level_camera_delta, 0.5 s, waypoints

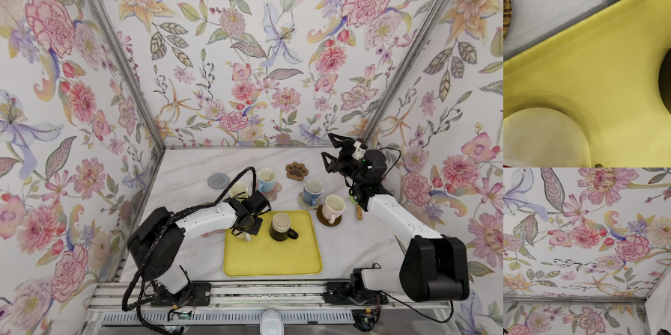R 281 535 575, -45 0 89, -1 100 -1, 88. L -5 794 382, 16 94 30, 91 -2 -41, 8. Camera 860, 0 75 66, 100 0 0

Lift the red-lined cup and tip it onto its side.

R494500498500499500501 L510410500519491455492
